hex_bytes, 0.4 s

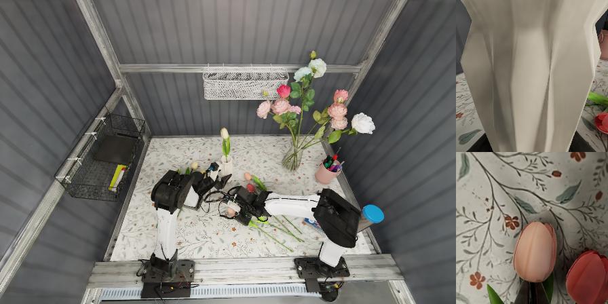R 51 857 326, -31 93 18, 47 -1 88, 3. L -13 807 533, 75 10 65, 66 -1 -76, 61. Camera 887, 0 77 64, 100 0 0

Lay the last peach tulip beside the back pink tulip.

8008008077F97FF7FCFFF800800800800800800669
